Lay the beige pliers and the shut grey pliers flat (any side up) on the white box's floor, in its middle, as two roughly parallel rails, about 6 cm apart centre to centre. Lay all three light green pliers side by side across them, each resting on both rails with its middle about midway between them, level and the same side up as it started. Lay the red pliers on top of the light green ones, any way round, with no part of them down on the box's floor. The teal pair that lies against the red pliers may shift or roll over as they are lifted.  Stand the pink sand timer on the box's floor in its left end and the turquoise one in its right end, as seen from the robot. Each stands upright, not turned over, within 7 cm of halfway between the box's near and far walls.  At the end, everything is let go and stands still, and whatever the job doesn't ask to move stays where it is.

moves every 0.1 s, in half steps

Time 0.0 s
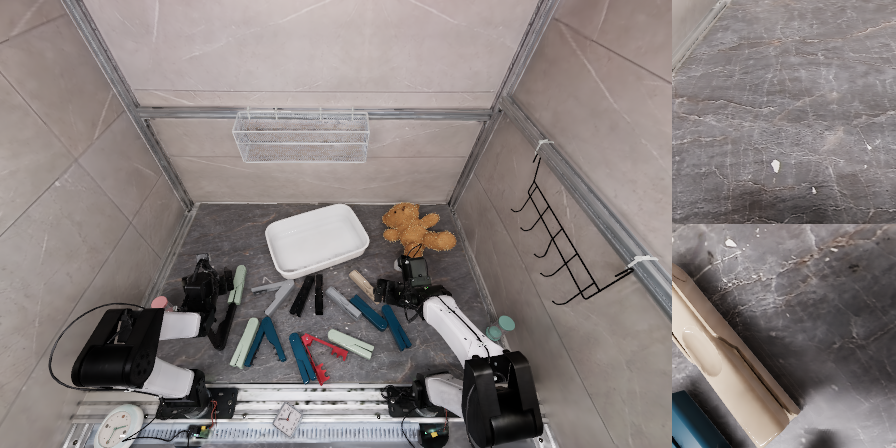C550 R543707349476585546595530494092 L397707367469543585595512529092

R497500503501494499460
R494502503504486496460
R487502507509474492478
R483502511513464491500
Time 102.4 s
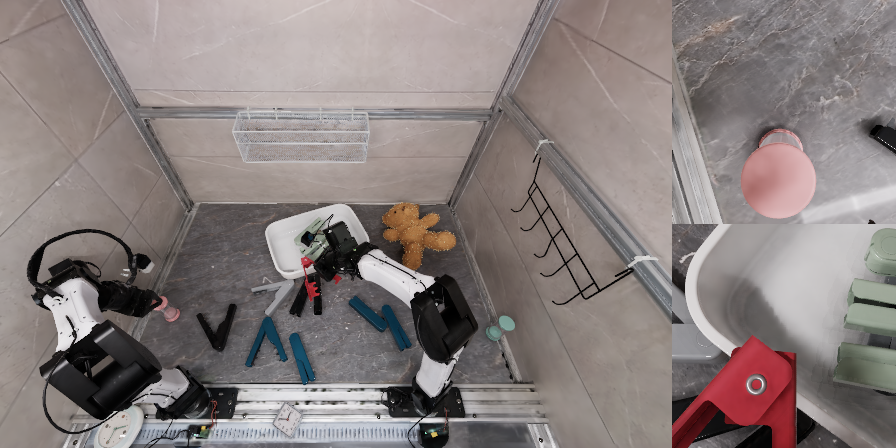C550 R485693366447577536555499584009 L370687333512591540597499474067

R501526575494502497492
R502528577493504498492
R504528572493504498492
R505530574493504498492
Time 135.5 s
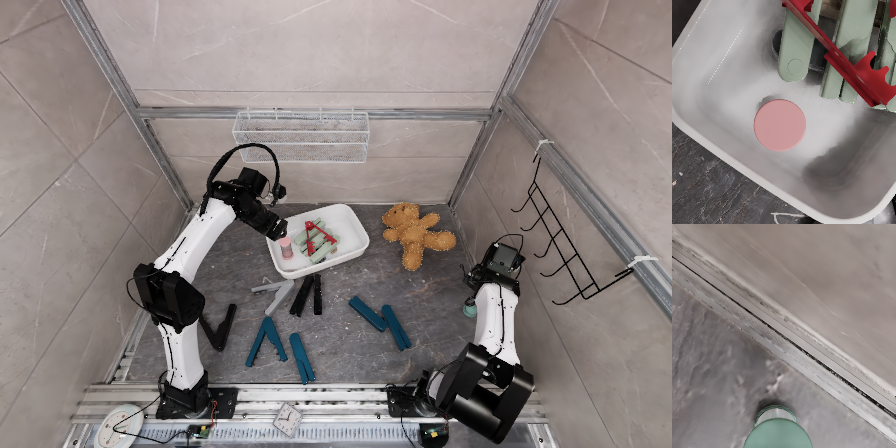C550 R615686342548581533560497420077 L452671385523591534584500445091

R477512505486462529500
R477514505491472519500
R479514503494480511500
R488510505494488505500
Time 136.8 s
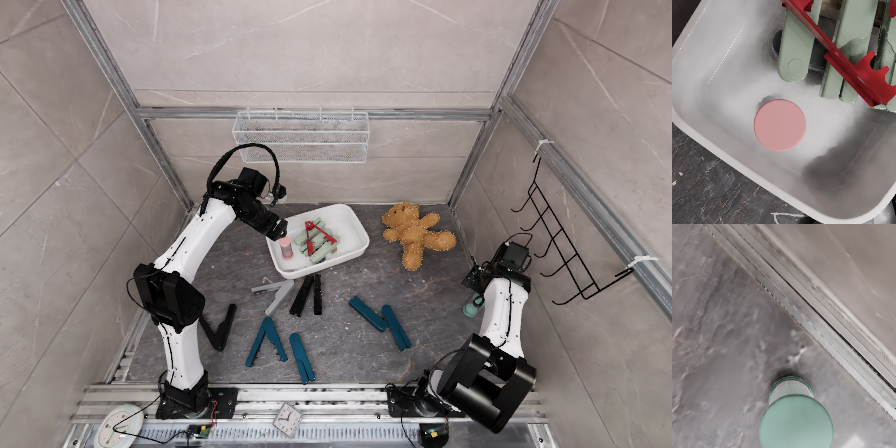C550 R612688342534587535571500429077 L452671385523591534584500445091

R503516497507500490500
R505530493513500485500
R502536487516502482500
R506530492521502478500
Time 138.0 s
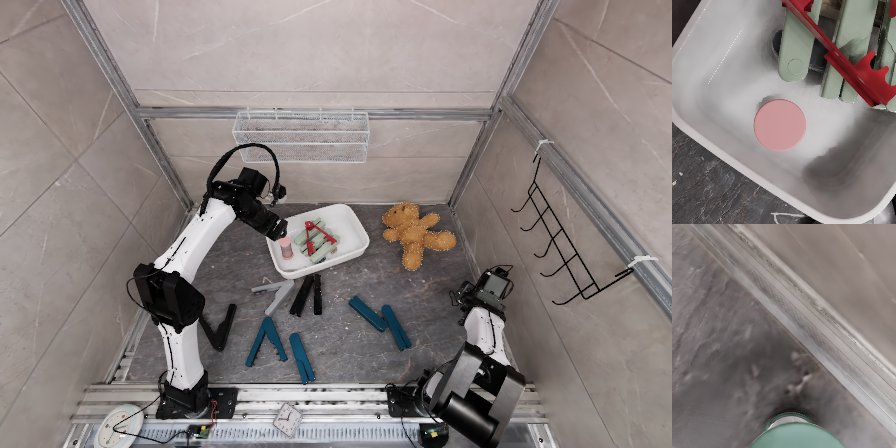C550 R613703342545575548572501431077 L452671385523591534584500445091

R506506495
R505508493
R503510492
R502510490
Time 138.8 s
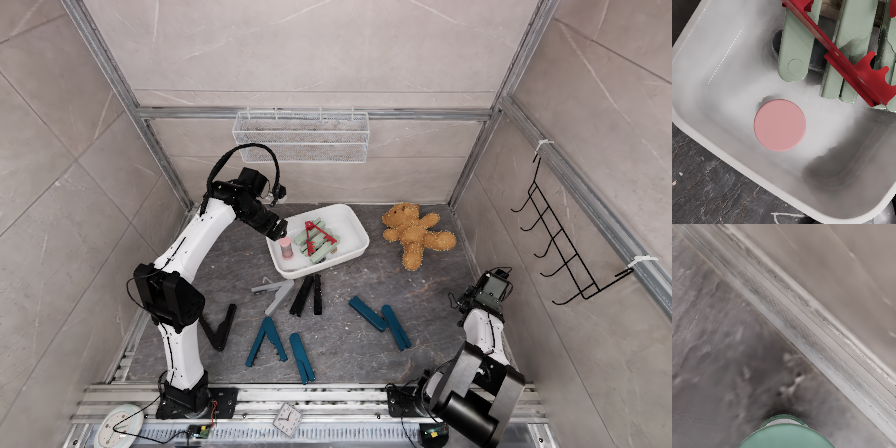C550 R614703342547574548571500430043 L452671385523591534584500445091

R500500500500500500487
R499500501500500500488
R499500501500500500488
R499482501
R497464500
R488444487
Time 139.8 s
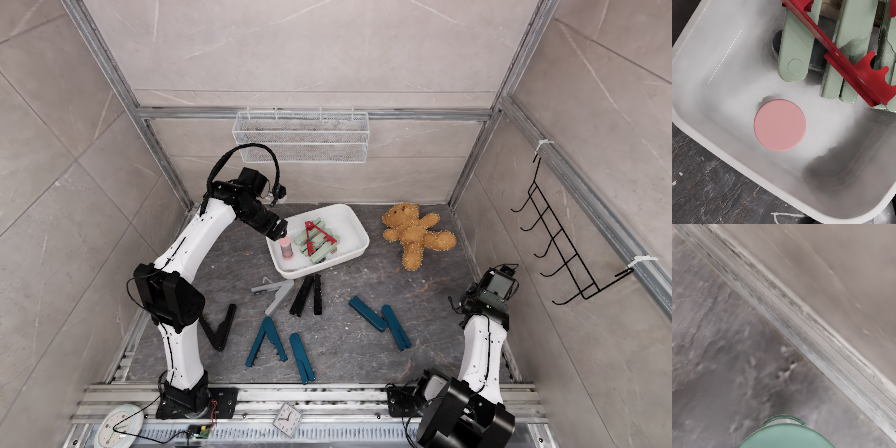C550 R609689337549572549571500429043 L452671385523591534584500445091

R444426445496500504490
R459454459494500505490
R476478473494500505490
R486494485494502505490
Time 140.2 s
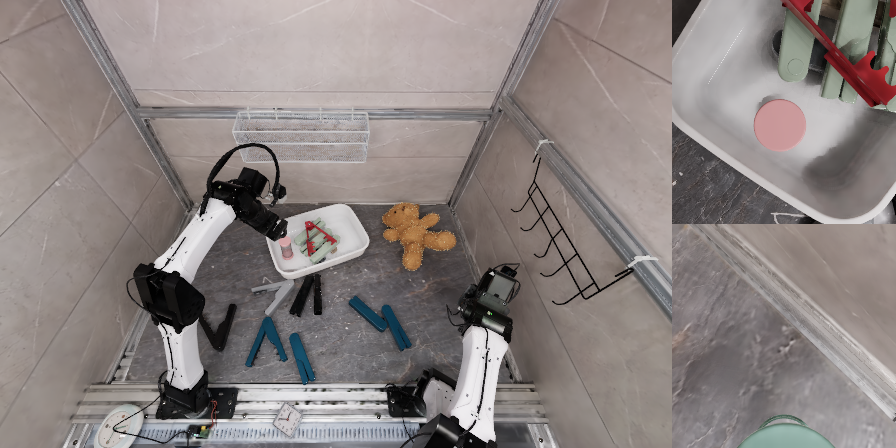C550 R604682331548573549571500430043 L452671385523591534584500445091

R492494494
R496488498
R497484503
R498484504
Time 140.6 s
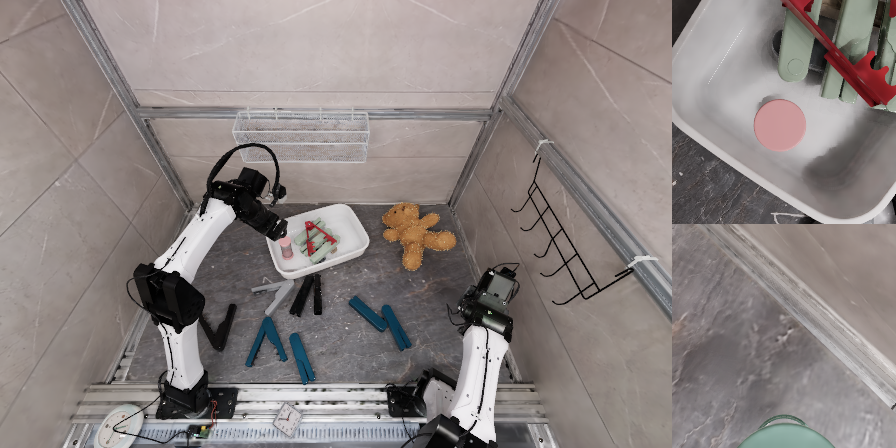C550 R603683330547575547570500429043 L452671385523591534584500445091

R500488503
R500494500
R500498500
hold
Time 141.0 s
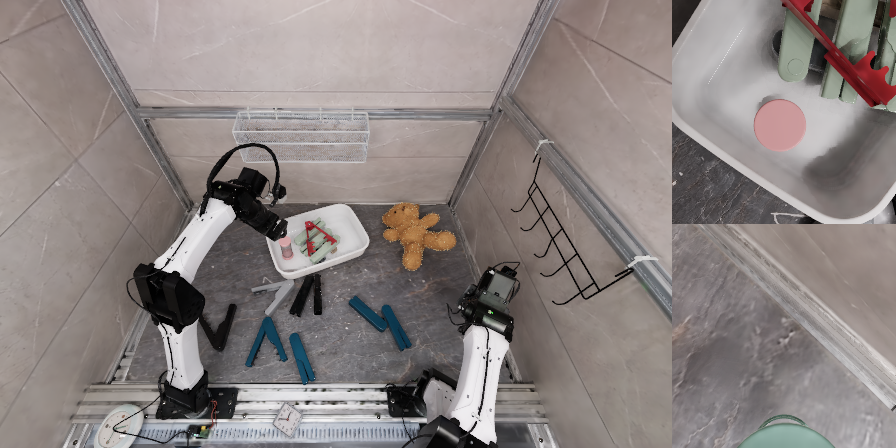C550 R603682330547574547570500429043 L452671385523591534584500445091

hold
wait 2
R482498513500496500490
R464498525497490500490
R443500539496486501490
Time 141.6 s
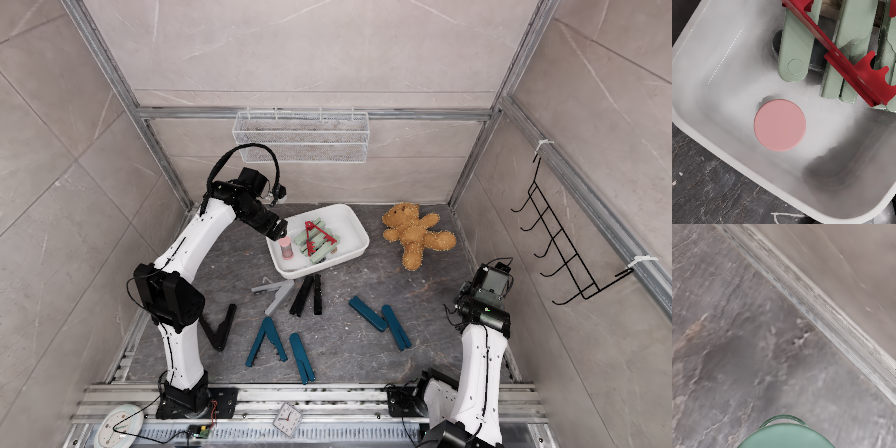C550 R599681334545574549574500433043 L452671385523591534584500445091

R437502544494488503490
R440504538494492503490
R443504539494494503490
R443502539496494501490
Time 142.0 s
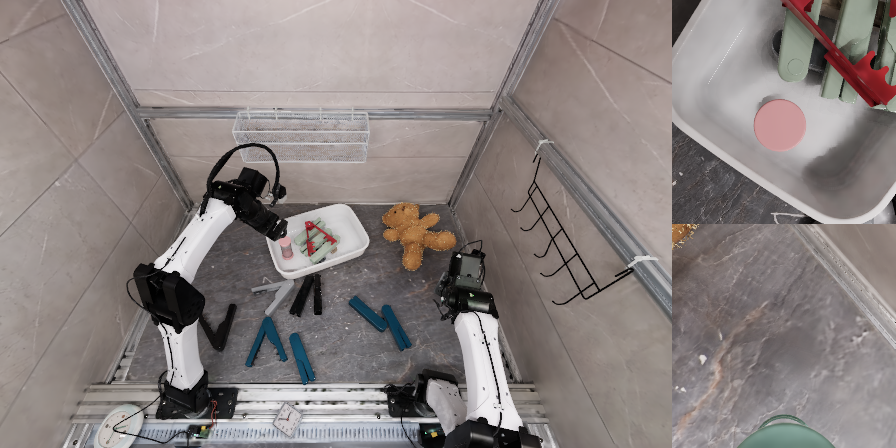C550 R587681342538576552581499441043 L452671385523591534584500445091

R446502539496494501490
R446502542496492501490
R444502543497492500490
R444500543497492500490
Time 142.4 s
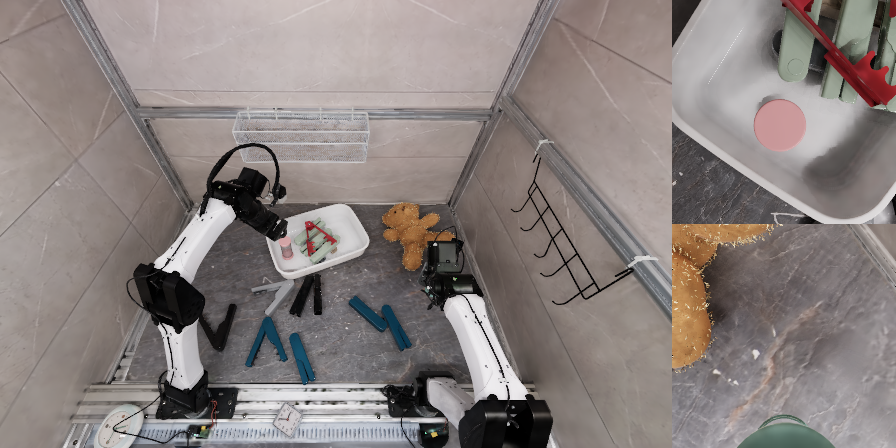C550 R576681350533578553586499449043 L452671385523591534584500445091

R443500547499490501490
R445500550499490501490
R447500549500490500490
R442500553500488500490
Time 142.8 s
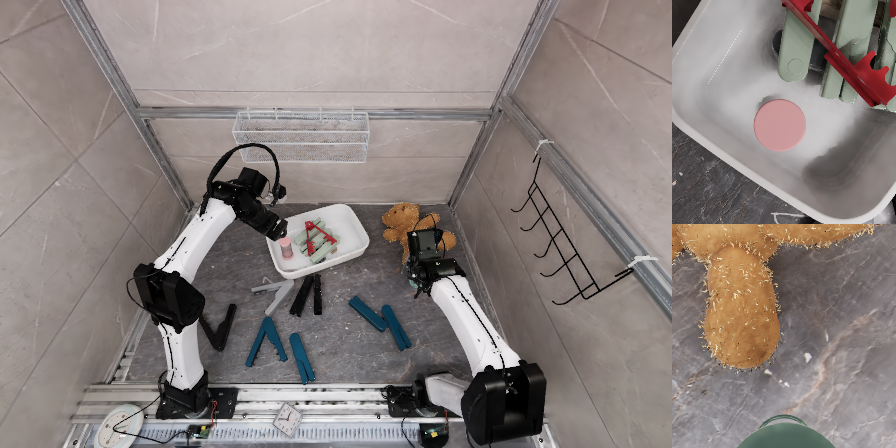C550 R567681357528579554589499455043 L452671385523591534584500445091

R441498557501488499490
R445498558501488499490
R444498560503486500490
R445498561503486500490
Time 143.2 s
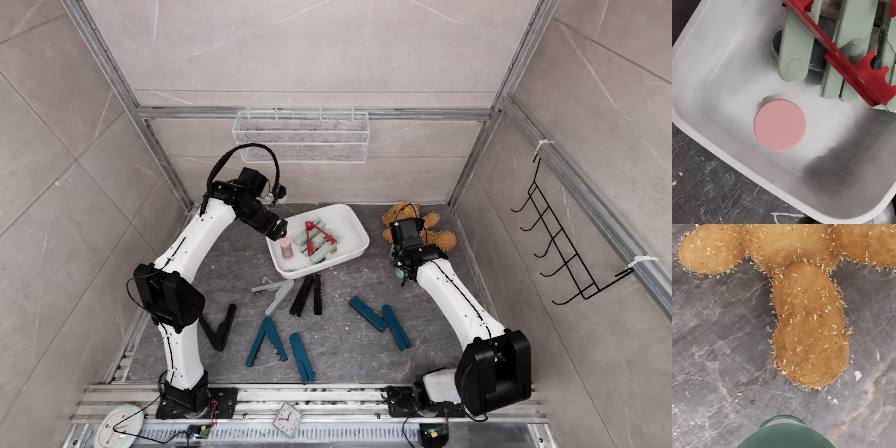C550 R555681367523579556593499464043 L452671385523591534584500445091

R444498560503484500490
R441500563503482500490
R438502562501480499490
R438502562500480500490
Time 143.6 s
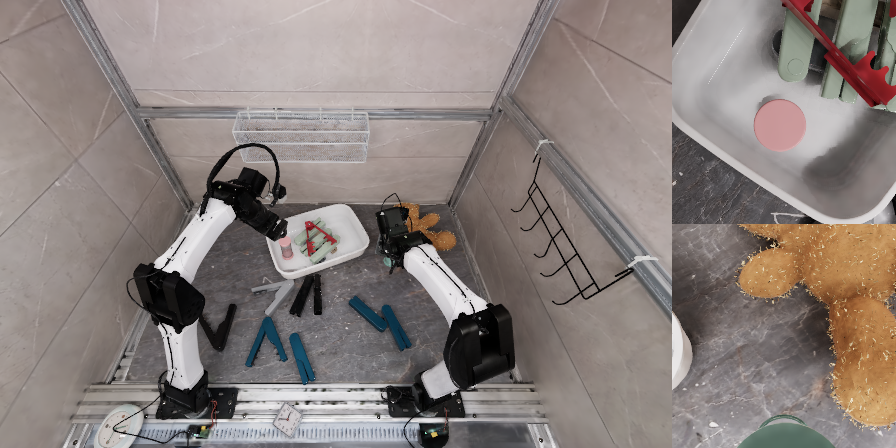C550 R547680376519579559595500470043 L452671385523591534584500445091

R435504565500478500490
R438504565500478500490
R438504562500478500490
R436506564501478499490
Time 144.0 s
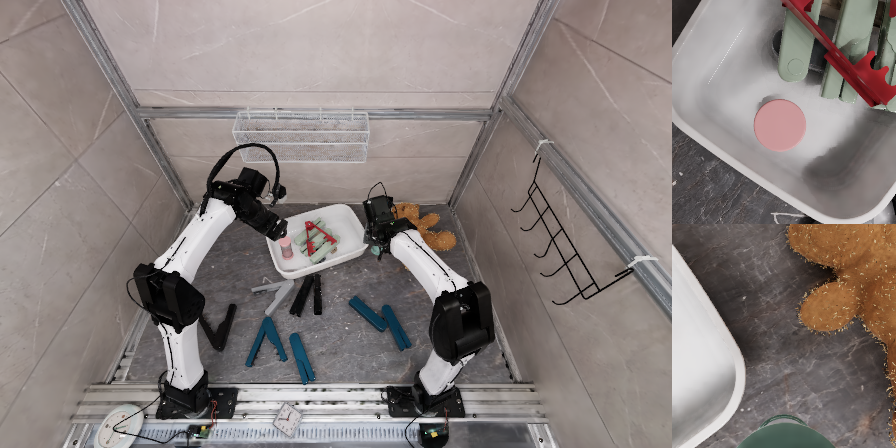C550 R536679388513578561598500479043 L452671385523591534584500445091

R438506565501476499490
R439508564501476499490
R439508567501476499490
R439508570501476499490
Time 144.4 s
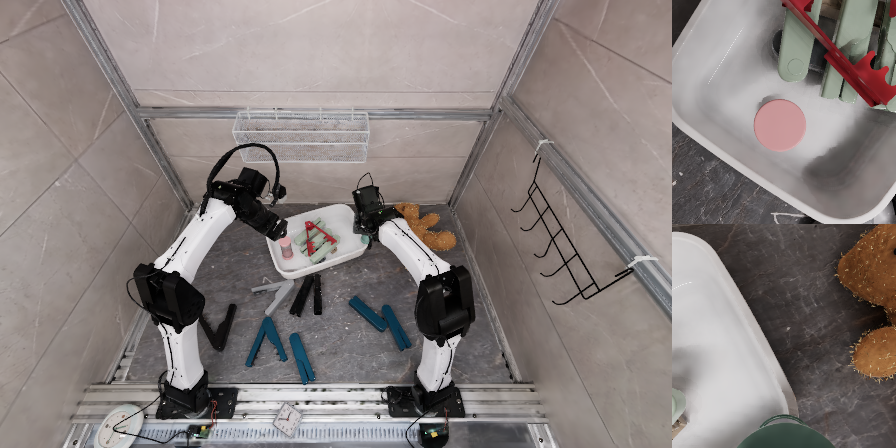C550 R529679397508577563599500487043 L452671385523591534584500445091

R441508565501476499490
R442516564500476497490
R443524563500476497490
R444528560499476496490
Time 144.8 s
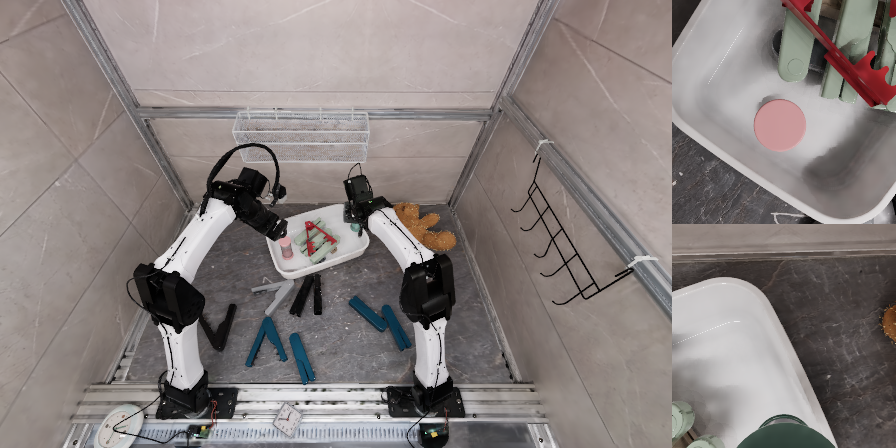C550 R519678411501574567600501498043 L452671385523591534584500445091

R453554549496478496490
R459576541496480496490
R466584531496484496490
R472592526499486499490
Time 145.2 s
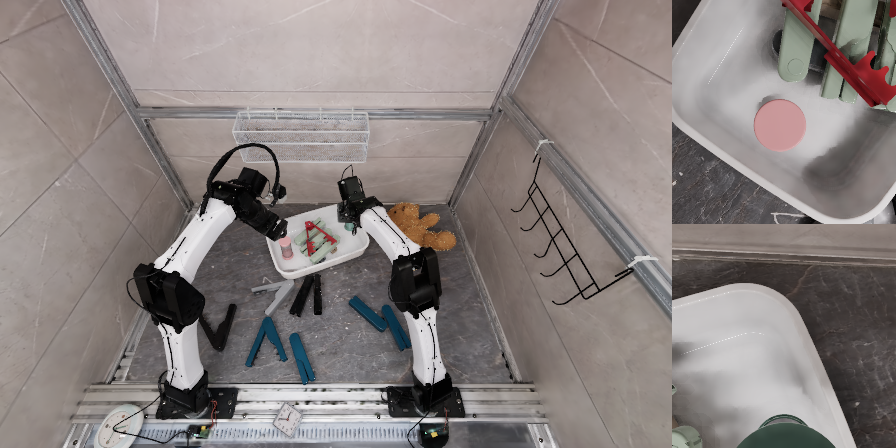C550 R514685416498575566600500504043 L452671385523591534584500445091

R478596517500490500490
R484580509500492500490
R488578508500492500490
R490574507500492500490
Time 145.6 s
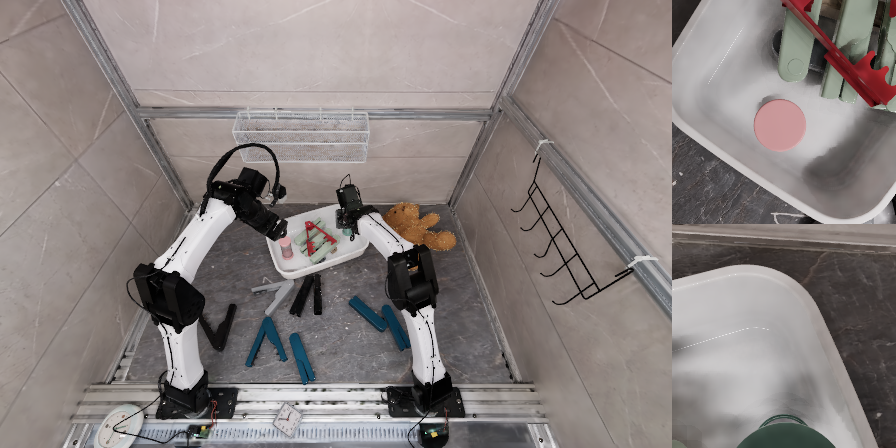C550 R512696418496574567600500506043 L452671385523591534584500445091

R491560502500494500490
R493548501
R493534501
R494530500
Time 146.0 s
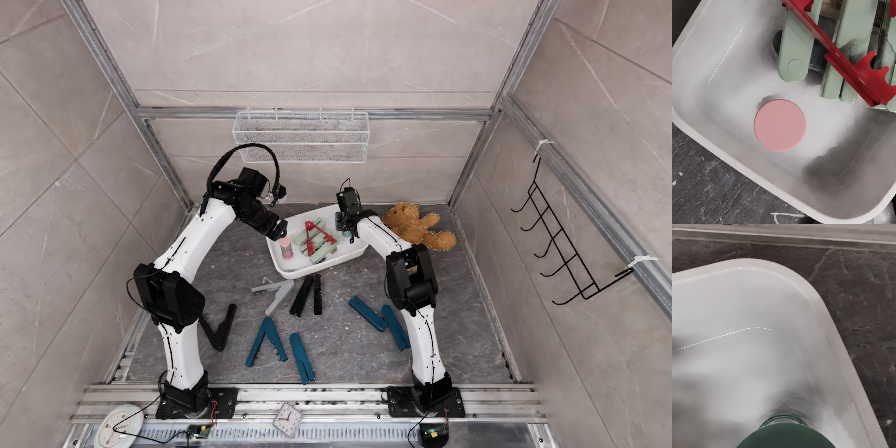C550 R512698419496573568600500506043 L452671385523591534584500445091

R494534497496494498490
R496534496496494498490
R496534496496496498490
R499526496
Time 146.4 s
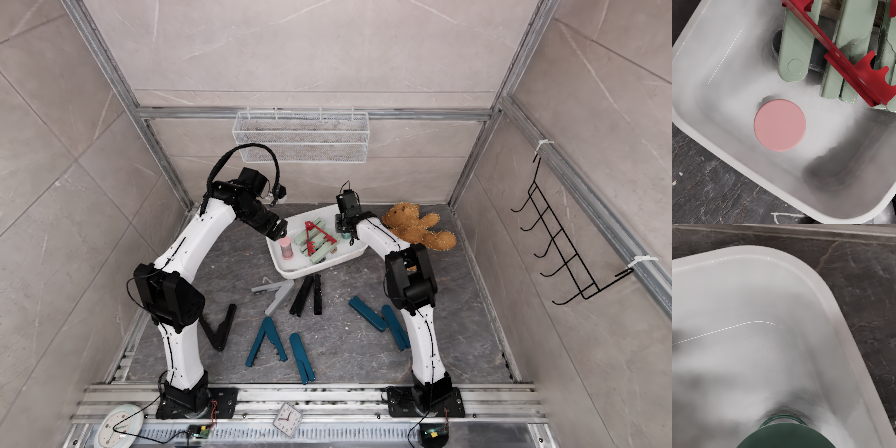C550 R512702418495574567600500508043 L452671385523591534584500445091

R499512499499498499516
R497498500500498500516
R499496499500500500512
hold
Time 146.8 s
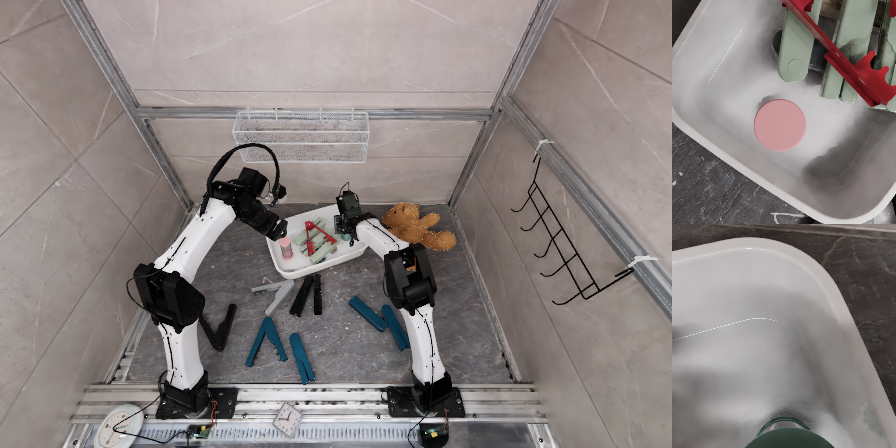C550 R511703418494574567600500509057 L452671385523591534584500445091

R500476497
R501454499
R503424486500500500534
R502400476500500500534
R507388445500500500519
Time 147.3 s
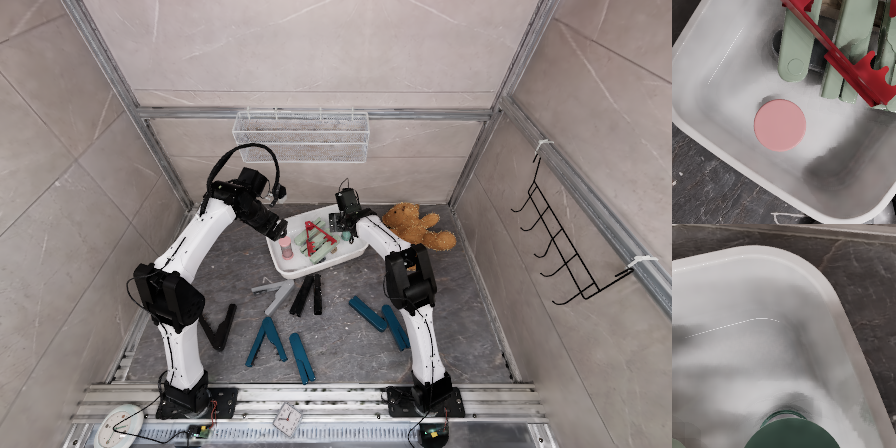C550 R511699418495575565600499509091 L452671385523591534584500445091

R510366423
R514352411506502503500
R518362407504504502500
R521414434501506499500
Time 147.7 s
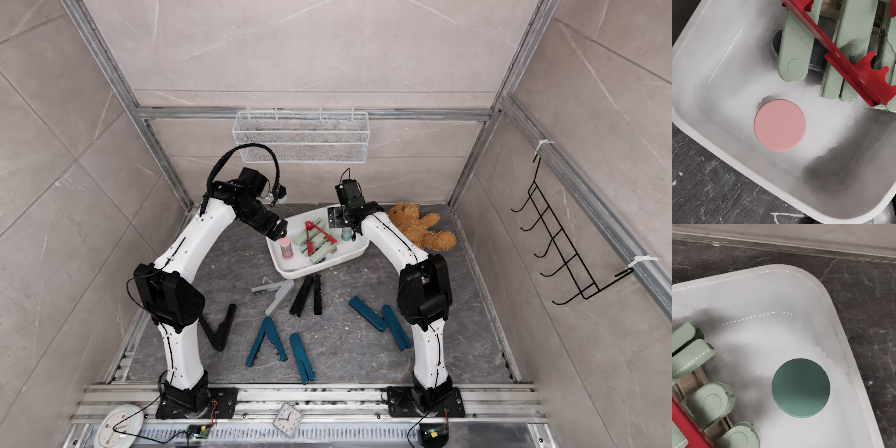C550 R510678406491573568599501512091 L452671385523591534584500445091

R522464458497508497500
R522498477494508497500
R521504484494508497500
R518496487496506498500
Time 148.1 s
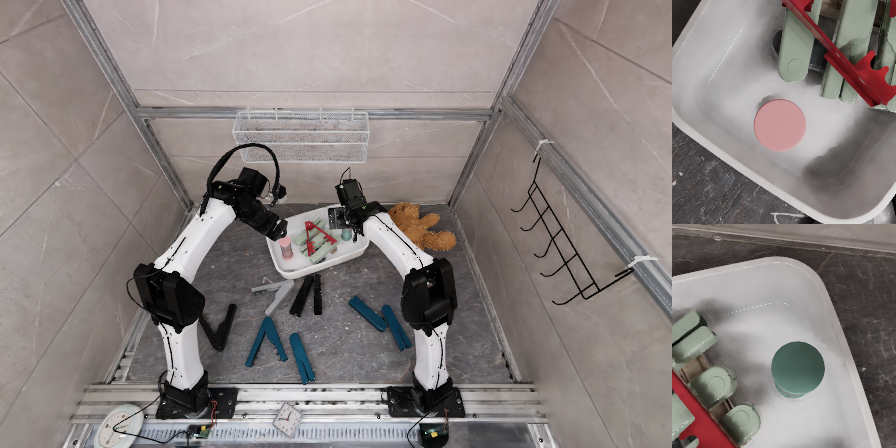C550 R511677403492574567599500512091 L452671385523591534584500445091

R516490491499506499500
R514488492
R512486495
R509484498
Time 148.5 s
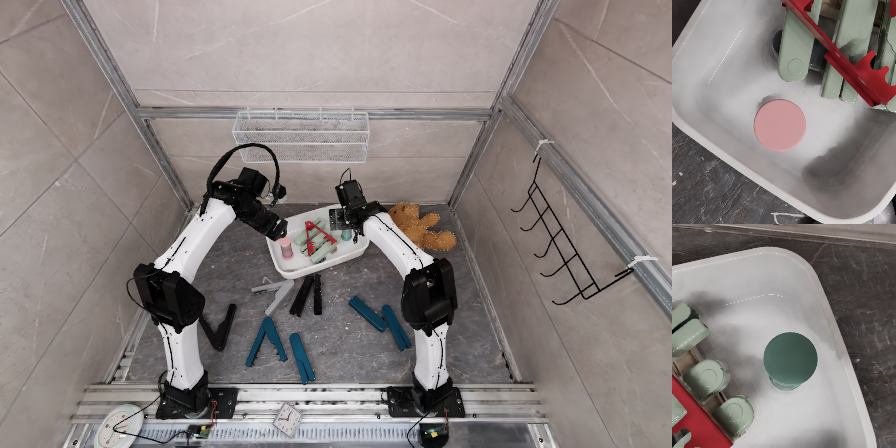C550 R512677402495575566600499510091 L452671385523591534584500445091

R506484497
R503488500
R500496500
hold
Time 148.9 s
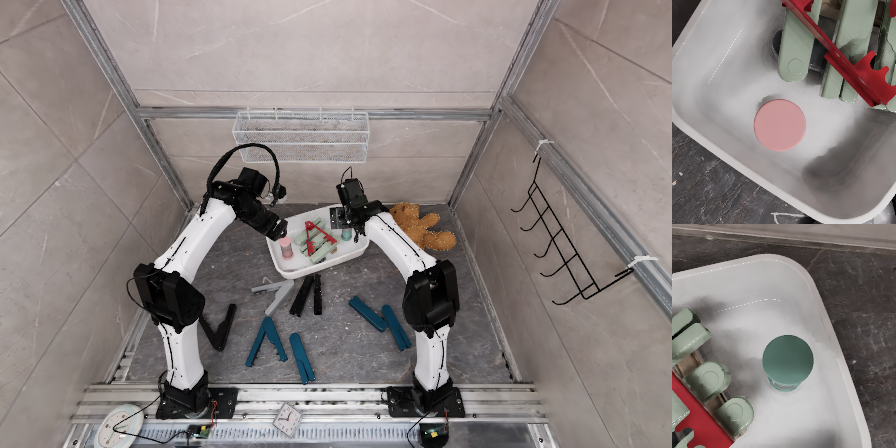C550 R512675402494574567600499509091 L452671385523591534584500445091

hold
hold
hold
hold
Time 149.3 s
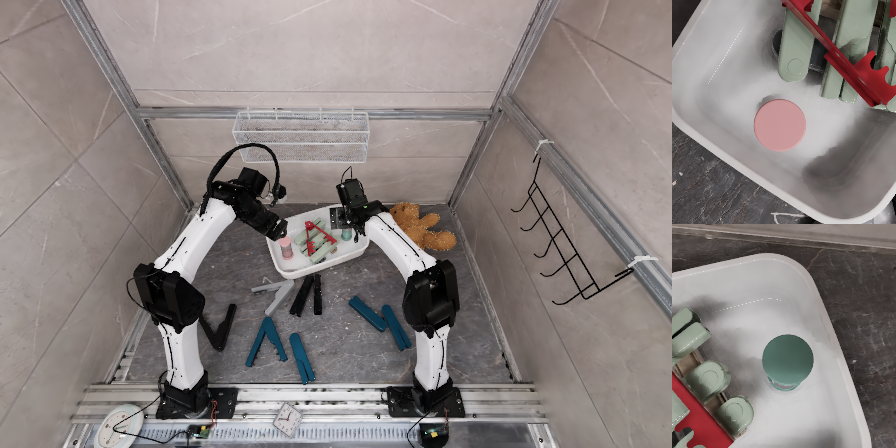C550 R512675402494574566600499509091 L452671385523591534584500445091

hold
hold
hold
hold
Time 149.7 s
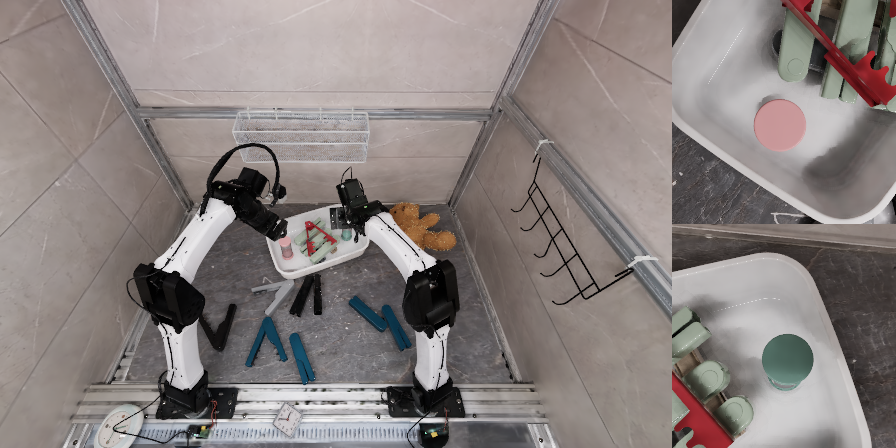C550 R512675402494575566600499509091 L452671385523591534584500445091

hold
hold
hold
hold
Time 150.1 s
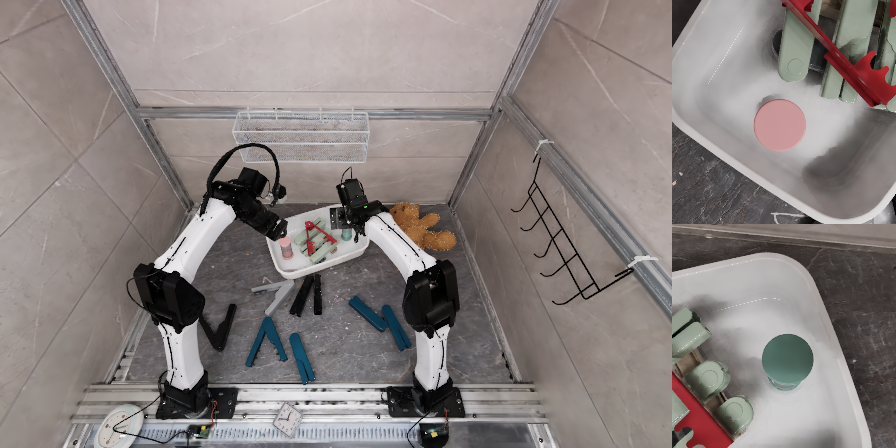C550 R512675402494575566600499509091 L452671385523591534584500445091

done
